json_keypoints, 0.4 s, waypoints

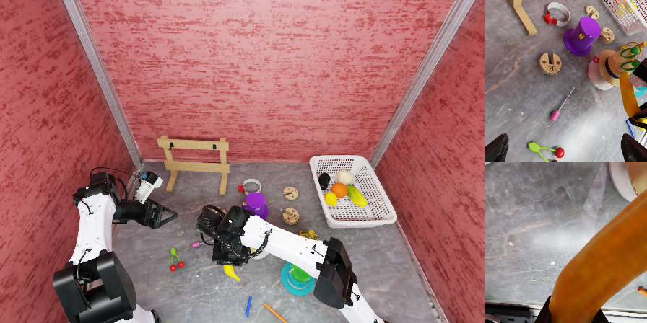R 205 107 118, 0 9 -100, 0 -100 -9, 23. L 321 311 222, 39 -66 -65, -55 -73 41, 91. Camera -97 72 888, 69 0 -72, 1 -100 2
{"right": {"points": [205.6, 96.3, 237.2, 205.1, 127.9, 119.5, 205.0, 85.2, 115.8]}, "left": {"points": [274.8, 390.0, 299.5, 291.1, 270.9, 244.6, 351.9, 351.6, 199.2]}}

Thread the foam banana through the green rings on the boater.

{"right": {"points": [203.0, 98.4, 242.8, 205.0, 121.3, 123.9, 204.0, 89.2, 122.0]}, "left": {"points": [274.9, 390.0, 299.6, 291.2, 270.9, 244.7, 352.1, 351.6, 199.4]}}
